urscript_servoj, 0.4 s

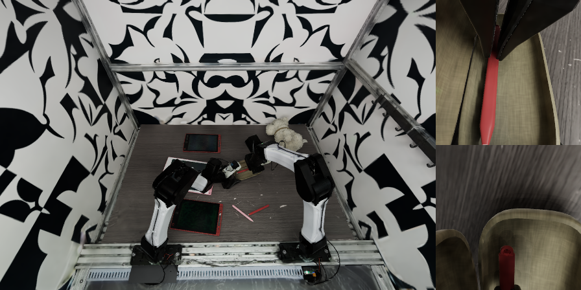R joints 25 117 83 -43 1 95, 397 -127 34, 21 8 -97, -92 -33 -23, 8. L joints -34 124 55 38 31 16, 355 -50 13, 29 -83 -47, -94 -34 3, 54. Camera -121 71 887, 62 -2 -78, -2 -100 1
servoj([0.4335, 2.0469, 1.4544, -0.7559, 0.0132, 1.6609]) # right
rq_move(232) # right
servoj([-0.5915, 2.1651, 0.9667, 0.6572, 0.5415, 0.2740]) # left
rq_move(102) # left

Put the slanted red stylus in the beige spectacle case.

servoj([0.4318, 2.0522, 1.4348, -0.7439, 0.0100, 1.6601]) # right
rq_move(190) # right
rq_move(215) # left
